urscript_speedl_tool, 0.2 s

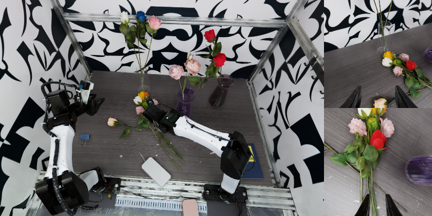R -9 771 416, -10 83 55, 87 -20 46, 20. L -296 665 479, 44 42 79, 87 -1 -48, 46. Camera 928, 1 84 54, 100 -1 0

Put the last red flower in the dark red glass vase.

speedl(in_tool([0.012, -0.107, 0.041, -0.01, -0.28, -0.02]), a=5) # right
rq_move(200) # right
speedl(in_tool([0.000, 0.000, 0.000, 0.00, 0.00, 0.00]), a=5) # left
rq_move(127) # left
